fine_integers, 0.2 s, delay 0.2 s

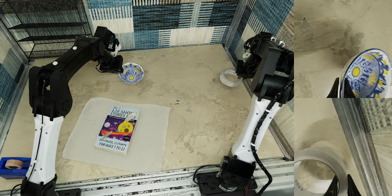R 439 -530 50, 27 -11 -96, -37 -93 0, 15. L 512 46 89, 28 -41 -87, -35 -89 30, 5. Camera -136 -15 718, 60 -6 -80, -11 -99 -1
43919,-53018,5002,29969,-5806,4408,1528,51170,4583,8921,26934,-4173,4897,541

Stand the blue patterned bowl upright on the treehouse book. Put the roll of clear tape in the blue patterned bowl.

43808,-52943,7682,29906,-5794,4793,0,50888,4092,10163,26477,-4262,4945,0
